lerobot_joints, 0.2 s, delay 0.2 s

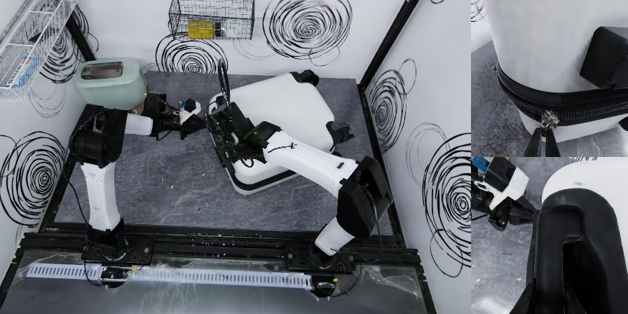R joints 50 91 72 -29 16 19, 314 -5 204, 63 31 -71, 43 -90 -2, 28. L joints -11 123 67 17 64 38, 430 73 94, 18 -95 -27, -98 -18 -2, 6. Camera -176 -43 894, 51 0 -86, 3 -100 2
{"right_j1.pos": 50.0, "right_j2.pos": 90.9, "right_j3.pos": 72.3, "right_j4.pos": -29.5, "right_j5.pos": 15.9, "right_j6.pos": 18.9, "right_grip.pos": 31, "left_j1.pos": -10.5, "left_j2.pos": 122.9, "left_j3.pos": 66.9, "left_j4.pos": 16.8, "left_j5.pos": 63.6, "left_j6.pos": 37.7, "left_grip.pos": 7}

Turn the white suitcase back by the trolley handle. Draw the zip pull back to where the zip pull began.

{"right_j1.pos": 50.4, "right_j2.pos": 91.4, "right_j3.pos": 72.0, "right_j4.pos": -30.1, "right_j5.pos": 15.0, "right_j6.pos": 17.6, "right_grip.pos": 20, "left_j1.pos": -9.9, "left_j2.pos": 126.3, "left_j3.pos": 70.7, "left_j4.pos": 11.1, "left_j5.pos": 69.5, "left_j6.pos": 41.4, "left_grip.pos": 0}
